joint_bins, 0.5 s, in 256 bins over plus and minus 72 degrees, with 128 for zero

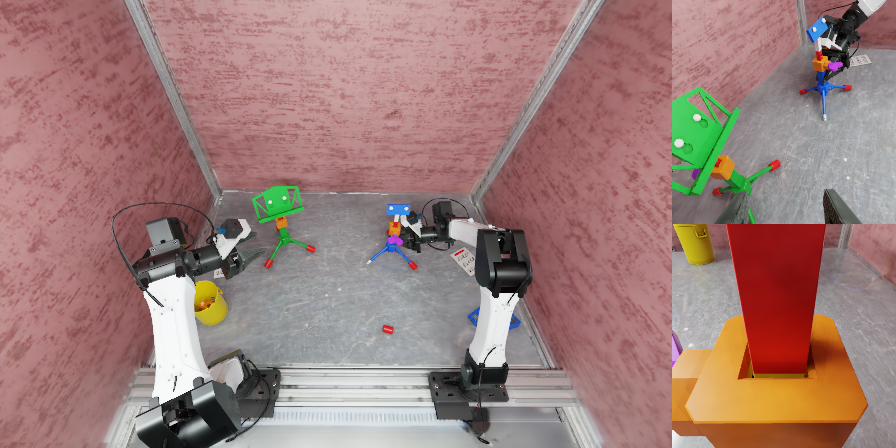R joints 0 125 83 -28 -71 -69, 434 -141 110, 10 94 -32, 100 -10 2, 20. L joints 26 60 64 -60 68 69, 255 256 322, 59 -74 -32, -80 -55 -22, 46. Camera -120 75 863, 63 -2 -78, 0 -100 3

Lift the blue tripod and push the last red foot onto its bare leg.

128 128 128 128 128 128 19 95 119 113 145 105 113 129
